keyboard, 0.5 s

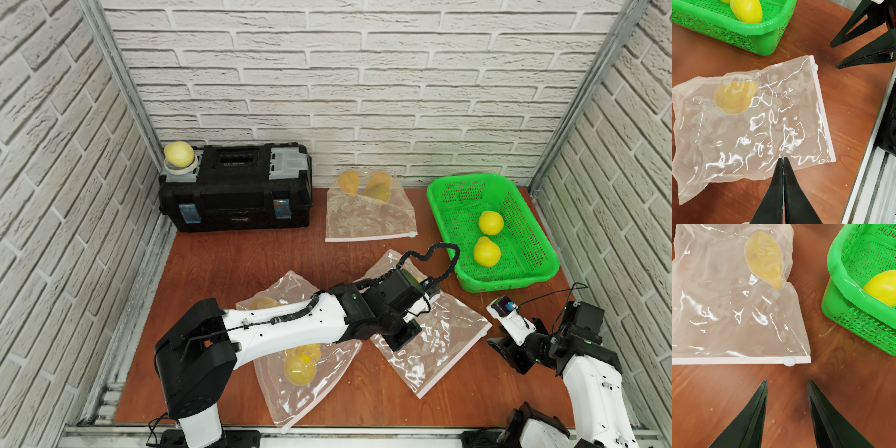R 363 806 335, -34 76 55, 77 -11 63, 41. L 151 754 343, 52 80 30, 50 -1 -86, 0. Camera 887, 0 77 63, 100 0 0

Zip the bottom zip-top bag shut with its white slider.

R> a5 f22 w10 e1 x7
